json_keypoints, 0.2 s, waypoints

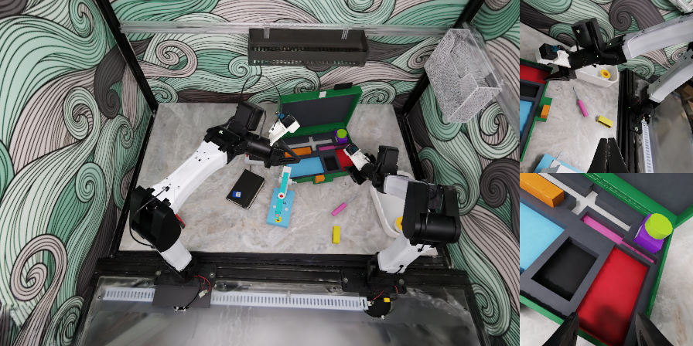R 416 -277 60, 69 32 -65, 61 -74 28, 51. L 273 -35 299, -8 -91 -40, -87 -13 47, 0. Camera -159 45 956, 50 3 -86, 3 -100 -1
{"right": {"points": [332.8, -315.8, 137.3, 394.2, -250.8, 49.8, 437.4, -303.5, 69.8]}, "left": {"points": [283.4, 74.4, 347.2, 264.5, -36.5, 304.2, 282.0, -34.0, 294.7]}}

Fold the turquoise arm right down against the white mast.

{"right": {"points": [299.8, -315.0, 153.7, 355.9, -253.0, 60.9, 403.9, -296.5, 87.2]}, "left": {"points": [259.6, 81.2, 358.4, 236.5, -24.8, 306.2, 255.2, -23.6, 299.2]}}
